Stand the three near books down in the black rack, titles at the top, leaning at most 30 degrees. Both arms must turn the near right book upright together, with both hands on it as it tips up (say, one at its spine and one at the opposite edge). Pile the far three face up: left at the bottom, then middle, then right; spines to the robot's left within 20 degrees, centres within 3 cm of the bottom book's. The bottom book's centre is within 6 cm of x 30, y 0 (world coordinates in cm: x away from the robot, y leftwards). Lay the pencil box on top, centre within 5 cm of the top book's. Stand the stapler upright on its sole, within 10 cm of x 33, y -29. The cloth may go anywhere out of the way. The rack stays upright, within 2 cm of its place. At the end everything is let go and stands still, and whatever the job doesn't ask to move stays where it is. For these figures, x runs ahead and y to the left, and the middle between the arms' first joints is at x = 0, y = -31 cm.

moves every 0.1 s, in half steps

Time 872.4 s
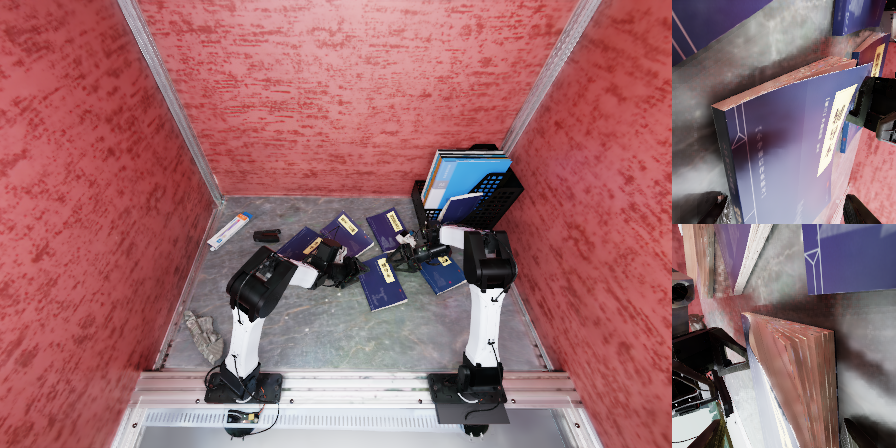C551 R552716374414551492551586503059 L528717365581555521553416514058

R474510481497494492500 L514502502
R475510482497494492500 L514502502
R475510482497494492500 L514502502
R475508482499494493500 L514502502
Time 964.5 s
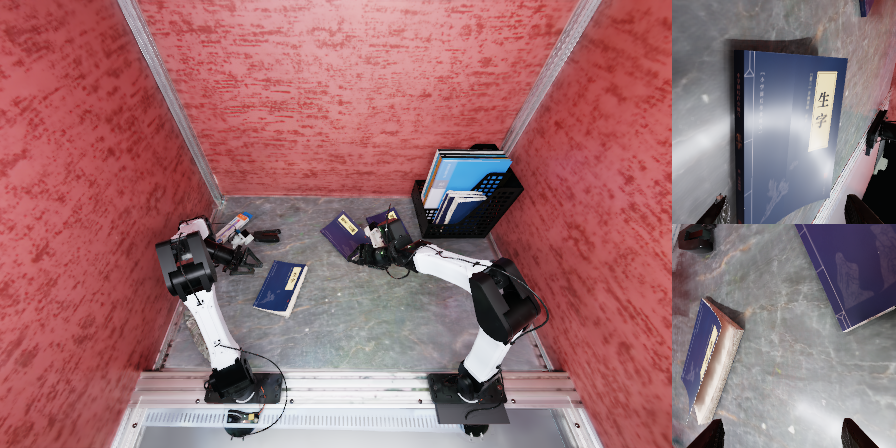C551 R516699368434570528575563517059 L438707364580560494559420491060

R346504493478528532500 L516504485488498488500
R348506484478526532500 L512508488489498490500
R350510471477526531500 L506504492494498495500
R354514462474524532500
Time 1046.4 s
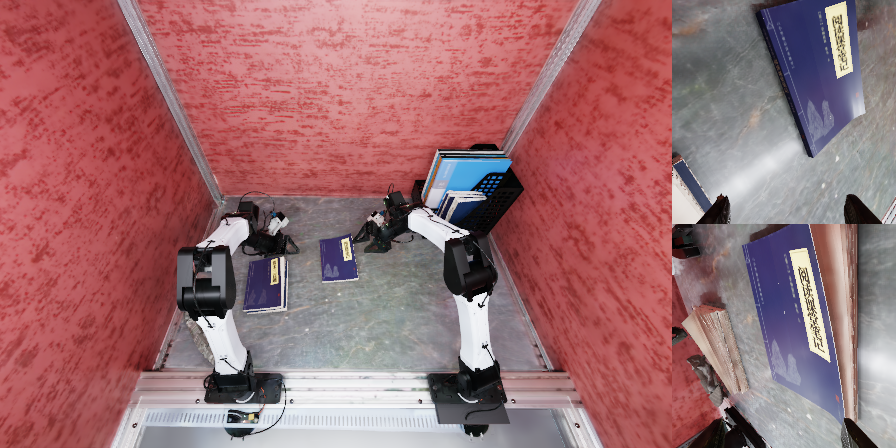C551 R524703384425566495566575493059 L469700376567573513574437476059

R485556504517472535500 L610538548458470482500
R482524496510482520500 L616546540457470484500
R481508498508488517500 L619550534456470486500
R484512497503492512500 L580534527469476490500
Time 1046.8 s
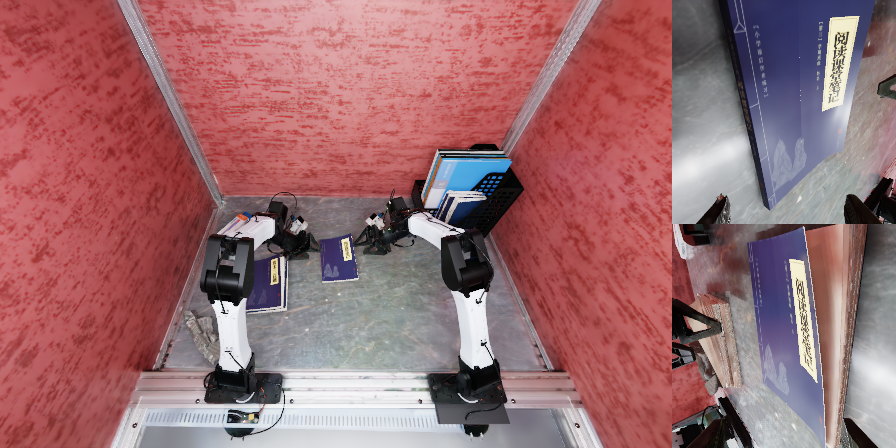C551 R523706385420560494560580503059 L487708379570572503572430500059

R486514496500494509500 L543514521484482492500
R489518495497496505500 L513496519494488495500
R494522493495498502500 L500494520500492496500
R497518492 L499494515
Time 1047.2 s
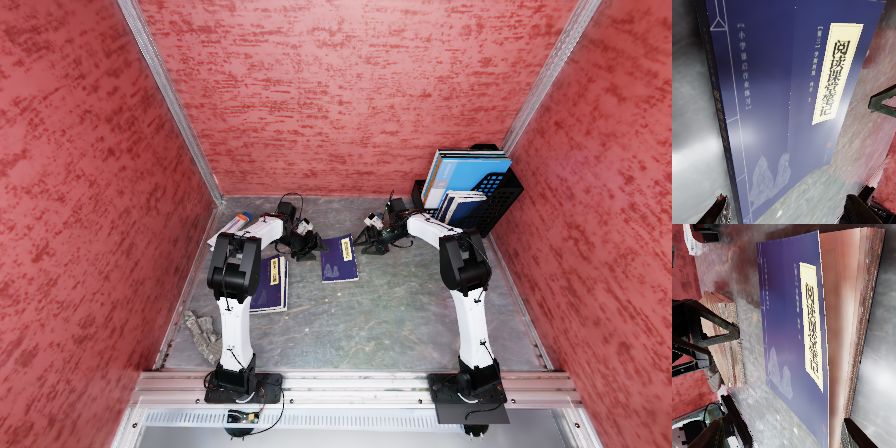C551 R522707385418557493557582504059 L491709380571571503570429507059

R499510493 L497500512
R500504496 L498502510
L497502507
L500502504
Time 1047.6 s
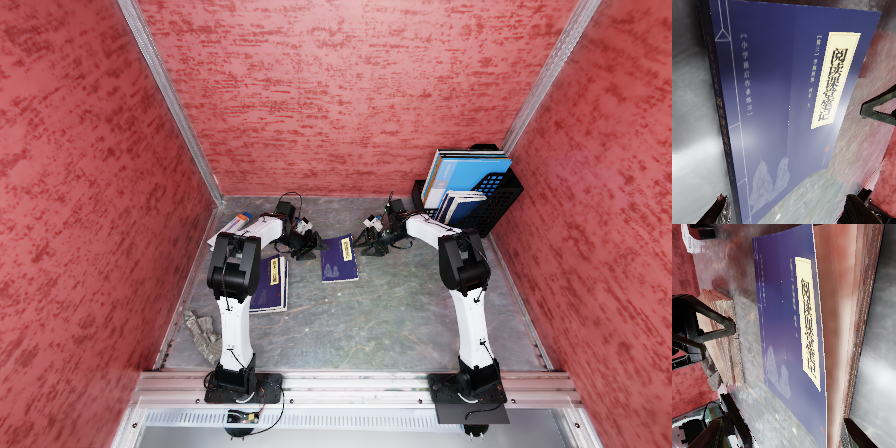C551 R522708384418557492557582504059 L491709382571570504569429508059

hold
hold
hold
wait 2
R496526503 L499526502
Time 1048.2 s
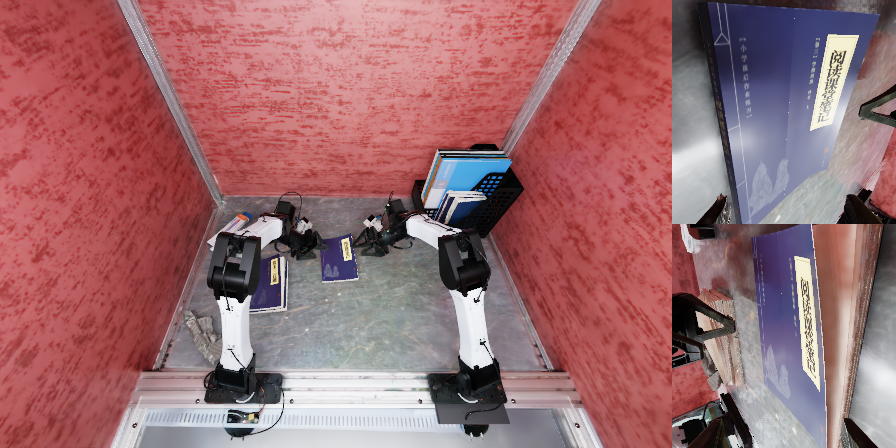C551 R522708384418557492557582504059 L491709382572570504569428508059

R493552506 L499552506
R493568506 L498566504
R496572505 L498566499
R497550505 L498550495
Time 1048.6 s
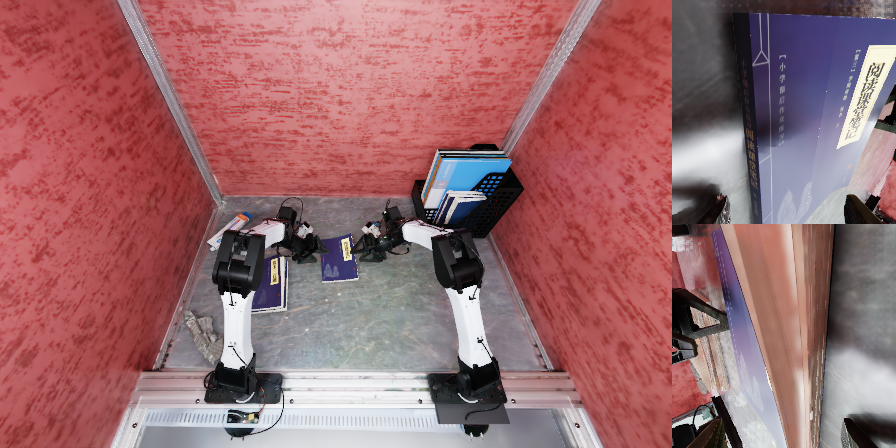C551 R521717384418556490556583503059 L491717383572569504569428508059

R498530510 L500534496
R499530506 L498530495
R500532504 L499530488
R496530500498504495500 L504528486496502505500
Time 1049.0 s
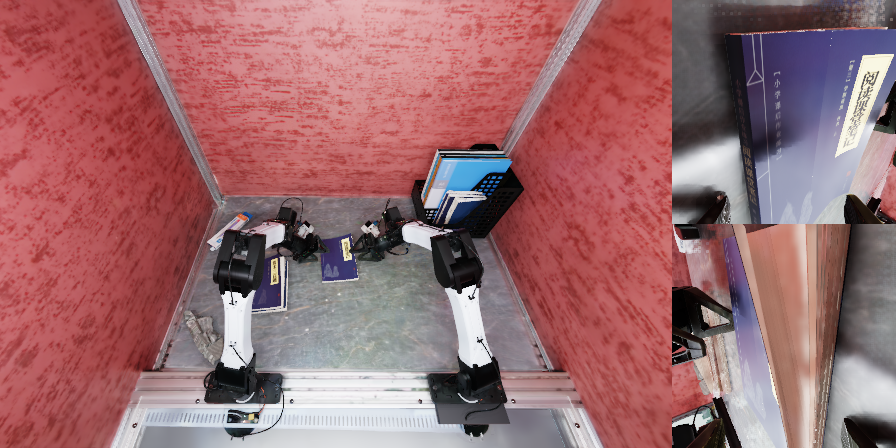C551 R520717385416554492554584505059 L492717385573568506567426505059

R490528498498504495500 L508528484496502505500
R485524495498502495500 L514524484496502505500
R483522494497502492500 L518522486494502504500
R487524494497502492500 L517522484493502506500
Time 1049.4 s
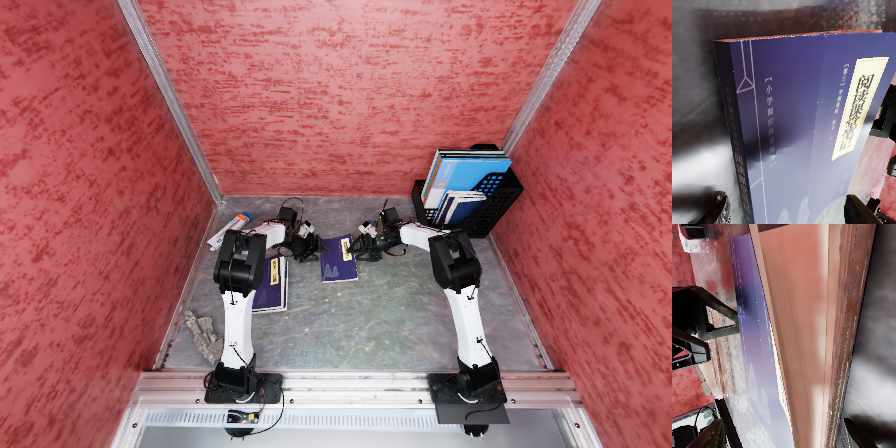C551 R517717384416553492553585506059 L493717385574567506567426505059

R491520496497502492500 L519520483494502504500
R489518495496502494500 L519518483494502504500
R485516495498500495500 L523516484496502505500
R485516495 L524516482496504505500
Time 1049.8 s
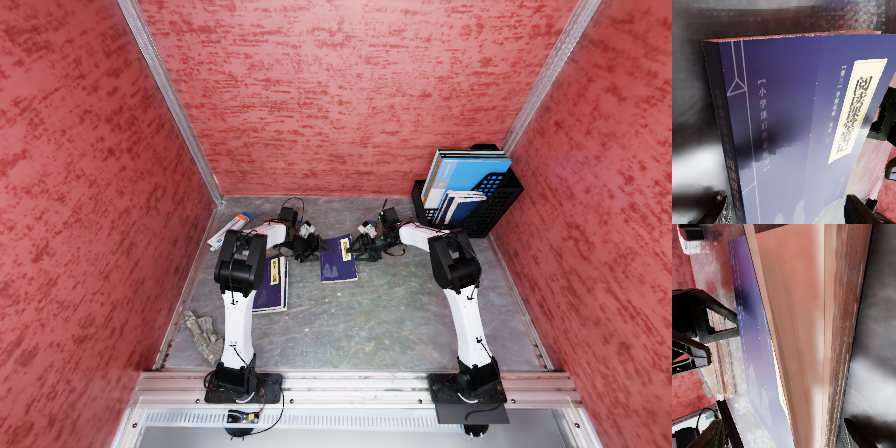C551 R517717384416553492553585504059 L493717385574567506566426506059

R481512493 L526512483496504503500
R477508492 L530510483497506501500
R477510492 L530510483499506502500
R477510492 L530510483499508502500
